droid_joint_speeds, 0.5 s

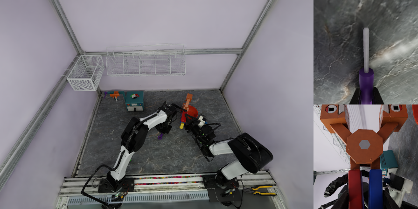R joints 25 90 16 74 -3 99, 349 -130 159, 89 46 2, -5 15 -99, 40. L joints -43 127 101 -63 -1 -11, 314 18 21, -1 2 -100, -53 -85 -2, 15. Camera -106 77 873, 63 -2 -78, -3 -100 0

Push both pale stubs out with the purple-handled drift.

[0.00, 0.00, 0.00, 0.00, 0.00, 0.00, 1.00, 0.00, 0.01, 0.01, 0.00, 0.00, 0.00, 1.00]
